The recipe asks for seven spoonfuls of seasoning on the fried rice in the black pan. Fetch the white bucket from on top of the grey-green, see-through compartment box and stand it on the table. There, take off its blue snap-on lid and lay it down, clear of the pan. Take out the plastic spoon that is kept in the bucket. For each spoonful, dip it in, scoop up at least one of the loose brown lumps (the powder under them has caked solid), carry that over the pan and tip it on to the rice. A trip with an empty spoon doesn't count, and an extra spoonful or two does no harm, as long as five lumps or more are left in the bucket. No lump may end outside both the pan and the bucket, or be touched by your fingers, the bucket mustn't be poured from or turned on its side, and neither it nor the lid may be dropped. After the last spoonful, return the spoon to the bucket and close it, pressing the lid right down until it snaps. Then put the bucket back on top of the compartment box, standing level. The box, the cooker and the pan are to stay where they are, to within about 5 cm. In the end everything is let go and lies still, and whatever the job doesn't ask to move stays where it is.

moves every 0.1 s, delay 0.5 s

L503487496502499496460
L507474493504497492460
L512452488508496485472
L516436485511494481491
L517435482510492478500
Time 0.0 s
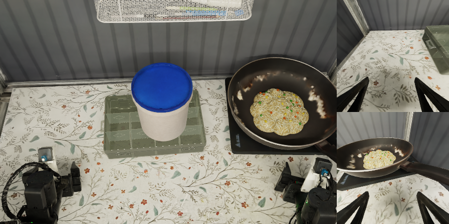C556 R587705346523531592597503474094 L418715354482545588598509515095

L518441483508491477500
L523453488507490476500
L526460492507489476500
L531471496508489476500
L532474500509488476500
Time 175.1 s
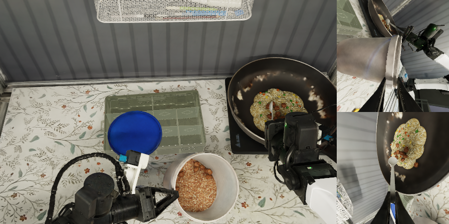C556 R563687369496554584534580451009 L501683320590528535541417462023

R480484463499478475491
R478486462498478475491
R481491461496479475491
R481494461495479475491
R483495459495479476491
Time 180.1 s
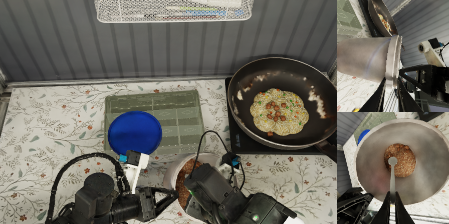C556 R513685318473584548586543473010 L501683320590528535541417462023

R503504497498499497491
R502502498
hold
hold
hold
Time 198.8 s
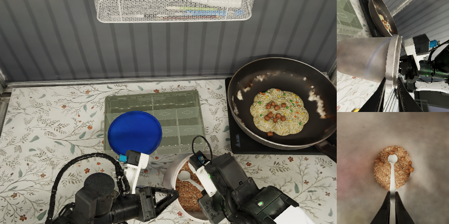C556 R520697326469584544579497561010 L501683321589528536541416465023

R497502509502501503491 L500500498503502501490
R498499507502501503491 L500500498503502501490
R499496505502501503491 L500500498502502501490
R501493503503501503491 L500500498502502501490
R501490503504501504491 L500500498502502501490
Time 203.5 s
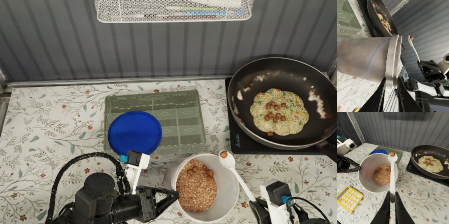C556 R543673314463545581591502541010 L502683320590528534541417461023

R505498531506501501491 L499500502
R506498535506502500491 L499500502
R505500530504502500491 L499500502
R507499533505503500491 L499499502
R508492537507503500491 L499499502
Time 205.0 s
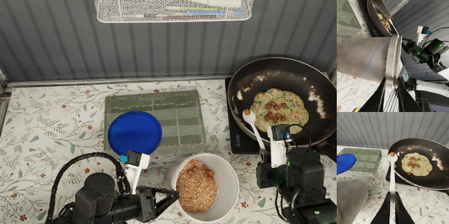C556 R556686351483551585598501518010 L502683320590528534541417461023

R512514521484522517491 L499499502
R508515506488533536491 L499499502
R505515495491542551491 L499499502
R503511496494547558491 L499499502
R503507499496551562491 L499499502
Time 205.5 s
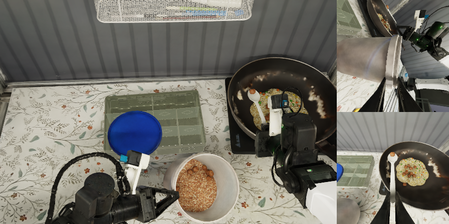C556 R560683371494559580600502505010 L502683320590528534541417461023

R502505500497552563491 L499500502
R502504501498553564491 L499500502
R502504501498553564491 L499500502
R502504501498539547491 L499499502
R502504501498524529491 L499499502
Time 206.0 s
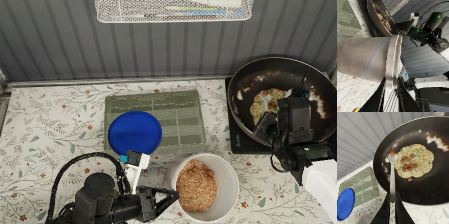C556 R561686371497564576578549462010 L502683320590528534541417461023

R502504501499497496491 L499500502
R501504501499476470491 L499499502
R501504501499461452491 L499500502
R501504501500453442491 L499499502
R497501495500460452491 L499499502
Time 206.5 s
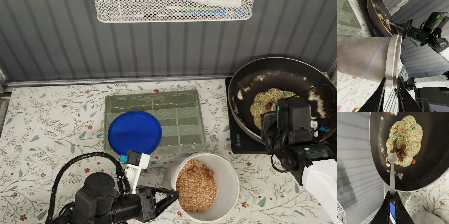C556 R561686371497565576504576435010 L502683320590528534541417461023

R493498488500468464491 L499499502
R487493478500474473491 L499499502
R483488468500475477491 L499499502
R479484464500474479491 L499500502
R479484463500474479491 L499499502
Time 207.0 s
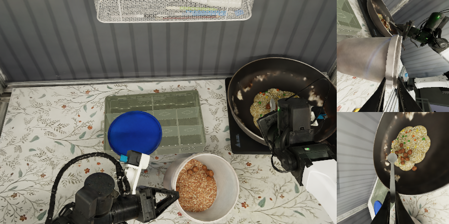C556 R561686371497565576560562450009 L502683320590528534541417461023

R480488464499475479491 L499500502
R479492463498475479491 L499500502
R480492461498475480491 L499500502
R481492459498475480491 L499499502
R484492455498475482491 L499499502
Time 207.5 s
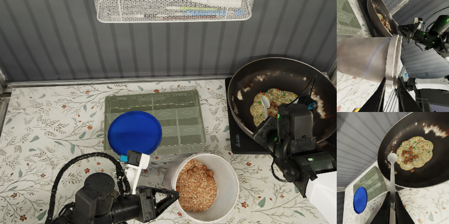C556 R556678361493563577585545472010 L502683320590528534541417461023

R485494453498475483491 L499499502
R489500462497480486491 L499499502
R488501461497480487491 L499500502
R488501459497479487491 L499499502
R489502463497481488491 L499499502
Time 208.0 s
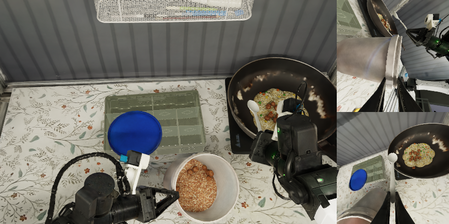C556 R550670347485563576597526498010 L502683320590528534541417461023

R488498460497481489491 L499499502
R487498459497480488491 L499500502
R488498463497482490491 L499499502
R489496460497486493491 L499499502
R489494458497490496491 L499499502
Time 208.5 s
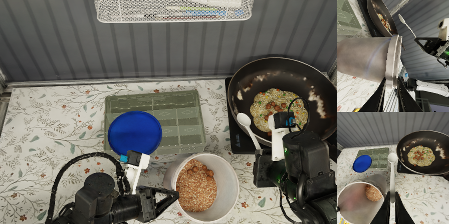C556 R547664333477564573597513519010 L502683320590528534541417461023

R488495455497493497491 L499500502
R490500455494499500491 L499500502
R491506457492506503491 L499499502
R493509461490510504491 L499499502
R489519479486514504491 L499499502
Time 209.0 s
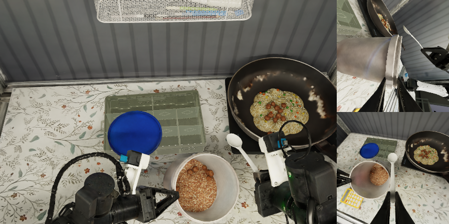C556 R541663318469568566593506537010 L502683320590528534541417461023

R485528496483517504491 L499500502
R489524505486515503491 L499499502
R484526511486513502491 L499499502
R480525514486511503491 L499499502
R481519513489508504491 L499499502
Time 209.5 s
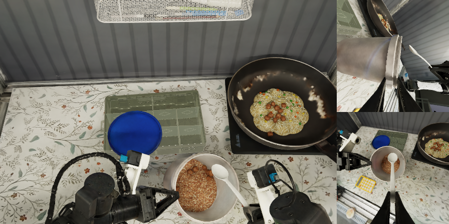C556 R535664303466573560593514535010 L502683320590528534541417461023

R476520516488508506491 L499500502
R475518517488508507491
R476516517489507506491
R479517514492505505491
R484515511495503505491
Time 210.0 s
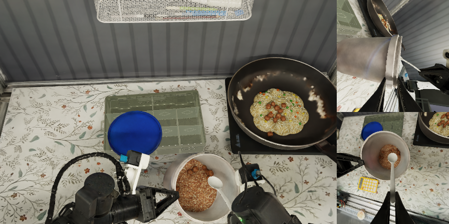C556 R529676307476584549597518516010 L502683320590528534541417462023

R487514510496503504491
R490514508496502503491
R492516506496501501491
R494515504
R495516504
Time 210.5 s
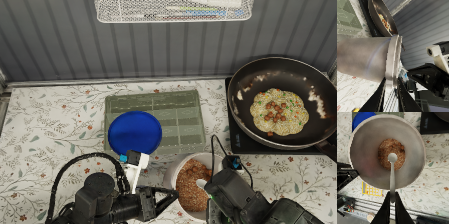C556 R522682312476587542597524507010 L501683320589528535541417463023

R497518503
R498520502497499498491
R498520502497499498491
R498517501498499498491
R499514500
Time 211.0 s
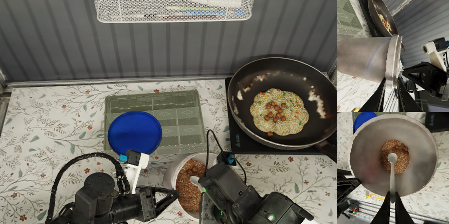C556 R519684315474587542596527504010 L501683320589528535541417463023

R500512499498499498491
R500511499497499498491
R501512498497499498491
R501511498497499498491
R501507498
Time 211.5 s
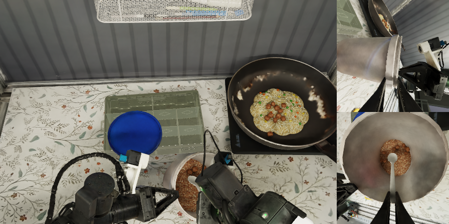C556 R518687316474587542596527504010 L501683320589528535541417463023

R500502500
hold
hold
hold
hold
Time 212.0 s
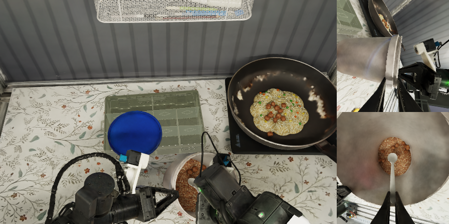C556 R518690315475588540596526503010 L501683320589528535541417463023

R499502501
R499505502
R498510504500499499491
R497514506499499498491
R497516507
R497515508
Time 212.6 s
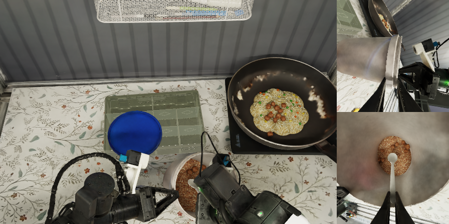C556 R518691315475589539597526503010 L501683320589528535541417463023

R498510510
R499509511501500499491
R501508511
R501506511501500498491
R502503511501500499491
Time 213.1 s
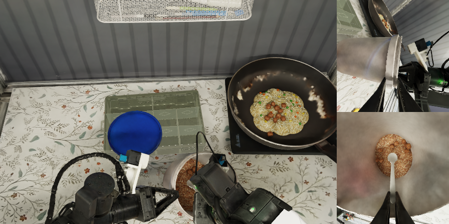C556 R517695318476589538597525504010 L501683320589528535541417463023

R502501511502500499491
R502498512
R501497513503500499491
R501497516504501499491
R501498517505502499491
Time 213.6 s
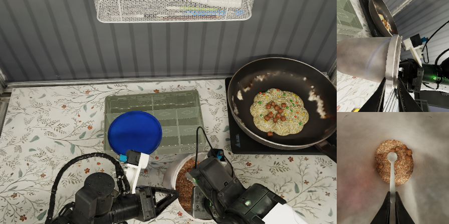C556 R517697323476588540597524504010 L501683320589529535541416463023

R500501518505502500491
R499503519506503500491
R499503518506503500491
R499503517505503500491 L501500498
R501501515505504499491 L502500497503502500490
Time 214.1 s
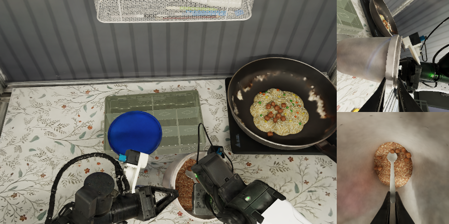C556 R517697324476588540597524506010 L501683321589529535541416465023

R501499514506504499491 L502500497503502500490
R502495514508504500491 L502500497502502500490
R503492513509504500491 L502500498502502500490
R504488511511504499491 L501500498
R505485506512504498491 L501500498
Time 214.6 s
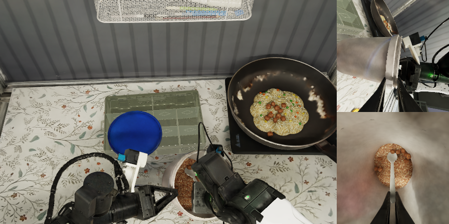C556 R517697325475588541597524506010 L501683321589529536541416465023

R505481500512503497491
R504477494513502496491
R503473491513501497491 L500499502498498499490
R505474489513502496491 L500499502498497499490
R508476488513502495491 L500499502497497498490
R510478486513501494491 L500499503497497498490
R512478486514500493491 L500499503497496498490
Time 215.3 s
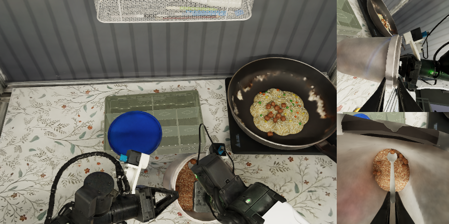C556 R518695326479584549598520506010 L501683320590529533541418460023

R514477485515500493491 L500499503497496498490
R516477482516496494491 L500499503497497498490
R518479482515493495491 L500500502497497498490
R517481483514491496491 L500500502497498499490
R510483491511493498491 L499500502497498499490
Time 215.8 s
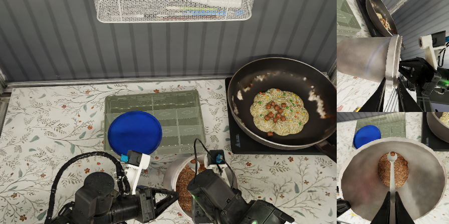C556 R518687321481577561598514513010 L501683320590529533541418459023

R506486493510493499491 L499500502497498499490
R504488494509494499491 L500499502497498498490
R505488493508494500491 L500499502497498498490
R504486494508494501491
R503486495508495501491
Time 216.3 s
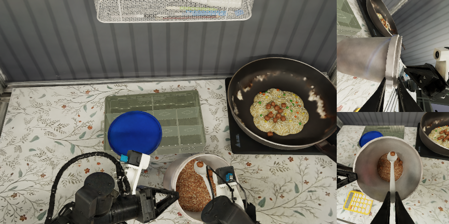C556 R524682314478569569597507524010 L501683320590529533541418460023

R502488494507494501491
R502489493507494502491
R500490494506495502491
R498491496505497502491
R496492499503498502491
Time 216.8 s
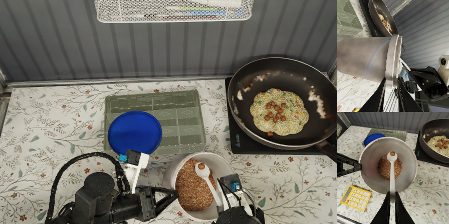C556 R526680311474565571595503532010 L501683321589529535541417463023

R497493500503499503491
R497493500503499503491
R497493500503500503491
R498494500502500503491
R499496500
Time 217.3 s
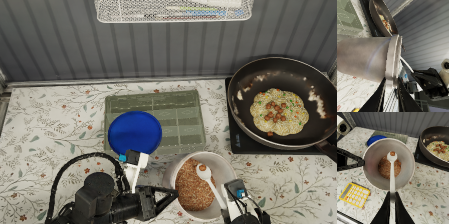C556 R527679309471563572593501536010 L501683321589529535541416464023

R500497501
hold
hold
hold
hold
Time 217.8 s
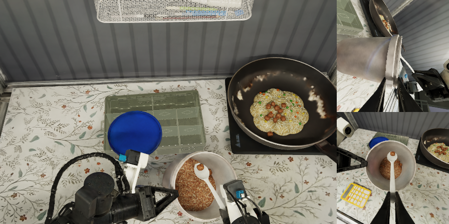C556 R527677309469561573593502537010 L501683321589529535541416464023

R505498497502498500491
R508495494503495501491
R514491490506491501491
R516487488508487502491
R520487495509486501491
R520488502509487500491
R514494515506491499491
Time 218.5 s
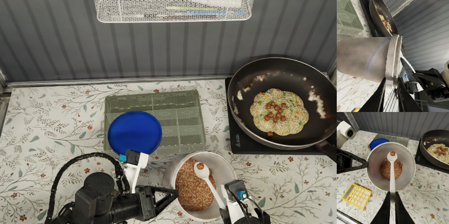C556 R528676308467559574592503539010 L501683321589529535541416464023

R506498522504494499491
R502501528502496499491
R502502532501499500491
R505501535502501501491
R507500537503502501491
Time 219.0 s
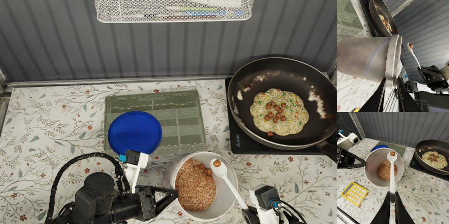C556 R540671309462549578590502543010 L501683321589529535541416464023

R509500540503503501491
R510501541504504501491
R504496530504502502491
R505495531505502502491
R507495535505503502491
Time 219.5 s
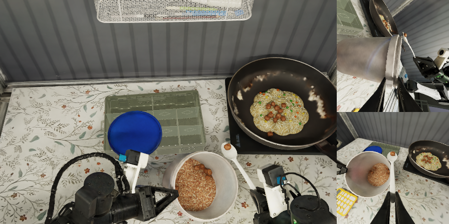C556 R544675322468552579593501538010 L501683321589529535541416464023

R507495530504503501491
R507494533504503501491
R508489537506504501491
R507486534506504501491
R509489537506505501491
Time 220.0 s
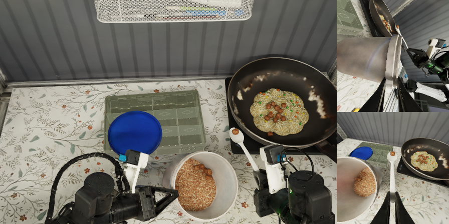C556 R550681335475554580596501529010 L501683321589529535541416464023

R512490540506506501491
R511489535506505501491
R512491536503506500491
R511490538500507500491
R513491545496509500491
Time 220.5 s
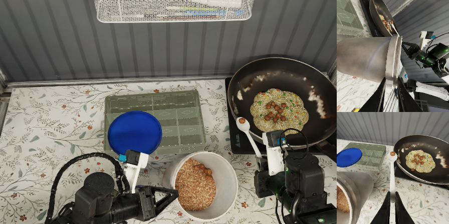C556 R552685344480555581597501524010 L501683321589529535541416464023

R514497544491511500491
R515503539486512500491
R516509535482512499491
R513510520484523518491
R510511505488535536491
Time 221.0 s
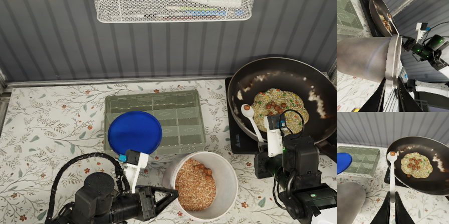C556 R556685361488556582599500515010 L501683321589529535541416464023

R507510494491546550491
R505507496494552557491
R504503498496555560491
R503501500497556562491
R503501500497556563491
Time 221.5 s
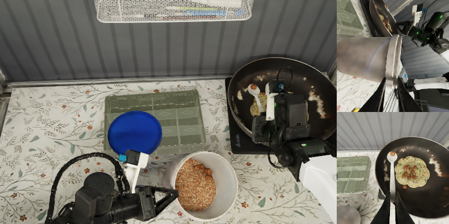C556 R559686372496566575598517490010 L501683321589529535541416464023

R503501500497557563491
R503501501498541546491
R503501501498526529491
R503500501498498497491
R503501501499476473491
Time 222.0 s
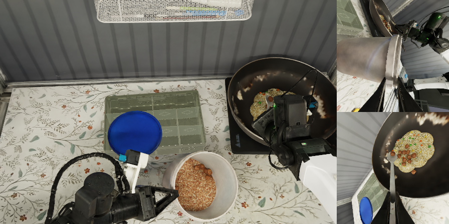C556 R560687371497567574540568439009 L501683321589529535541416464023

R503500501499460455491
R503501501499451445491
R499498494499459455491
R495495488499468467491
R489490478499474476491
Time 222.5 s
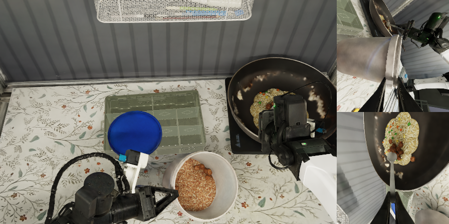C556 R560687371498568574514573433010 L501683321589529535541416464023

R485485469500475479491
R480481464500475481491
R480480464500475482491
R481483465499475482491
R482486464498475482491
